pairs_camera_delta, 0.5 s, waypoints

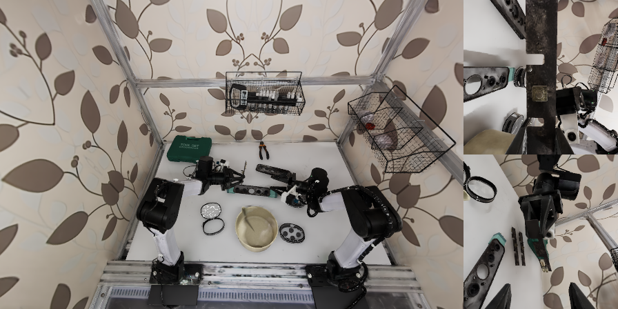R 182 125 844, -96 -14 25, 2 -91 -40, 50. L 44 111 889, 96 4 28, 21 -75 -62, 24. Camera 887, -4 -66 -75

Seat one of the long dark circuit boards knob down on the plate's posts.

R: position x=-27 y=-21 z=+11 rotation rx=+20.3 ry=-12.3 rz=-12.7 grip=-1 | L: position x=+16 y=-2 z=-39 rotation rx=+7.7 ry=+19.0 rz=-2.0 grip=-5
